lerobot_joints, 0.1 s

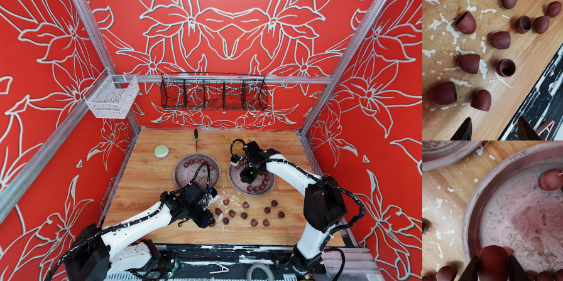R joints 26 105 81 -52 -8 -23, 342 -110 86, 15 22 -96, 77 -64 -3, 29. L joints -45 69 41 -35 20 -9, 147 66 87, 4 -55 -83, -68 -63 38, 48. Camera -92 60 861, 66 0 -75, 1 -100 1
{"right_j1.pos": 26.2, "right_j2.pos": 105.3, "right_j3.pos": 81.1, "right_j4.pos": -51.6, "right_j5.pos": -7.6, "right_j6.pos": -23.1, "right_grip.pos": 29, "left_j1.pos": -44.7, "left_j2.pos": 69.4, "left_j3.pos": 40.6, "left_j4.pos": -34.7, "left_j5.pos": 20.4, "left_j6.pos": -8.7, "left_grip.pos": 49}

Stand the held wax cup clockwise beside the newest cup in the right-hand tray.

{"right_j1.pos": 28.3, "right_j2.pos": 108.6, "right_j3.pos": 84.5, "right_j4.pos": -57.5, "right_j5.pos": -2.3, "right_j6.pos": -24.7, "right_grip.pos": 24, "left_j1.pos": -49.5, "left_j2.pos": 71.2, "left_j3.pos": 40.9, "left_j4.pos": -34.1, "left_j5.pos": 12.1, "left_j6.pos": 1.2, "left_grip.pos": 49}
